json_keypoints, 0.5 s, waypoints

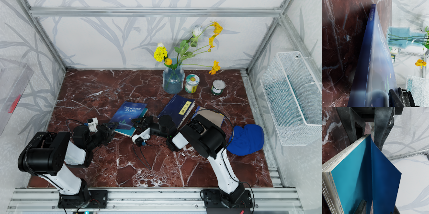R 331 107 81, 34 93 -12, 31 1 95, 23. L 319 197 65, 72 -62 -32, 26 -19 95, 31. Camera -92 -20 921, 52 0 -85, 0 -100 0
{"right": {"points": [290.1, -4.9, 95.8, 324.7, 106.6, 60.5, 337.8, 107.1, 101.1]}, "left": {"points": [232.8, 271.5, 103.8, 325.7, 192.6, 89.5, 312.1, 202.2, 40.8]}}

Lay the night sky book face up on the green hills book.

{"right": {"points": [272.2, -54.2, 124.8, 304.1, 56.8, 80.5, 322.4, 58.2, 136.8]}, "left": {"points": [233.9, 274.2, 102.9, 323.8, 198.2, 77.9, 319.3, 201.8, 58.8]}}
